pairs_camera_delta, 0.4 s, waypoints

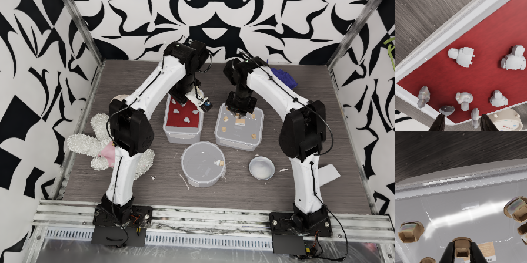R 157 -66 883, 2 48 88, 92 33 -20, 13. L -51 -123 846, -8 34 94, -65 69 -30, 35. Camera 843, -1 -47 -88

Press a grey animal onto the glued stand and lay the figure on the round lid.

R: position x=-1 y=-3 z=-9 rotation rx=+1.4 ry=-0.8 rz=+1.0 grip=-13 | L: position x=-3 y=+6 z=+15 rotation rx=-1.9 ry=-0.4 rz=+2.6 grip=+1
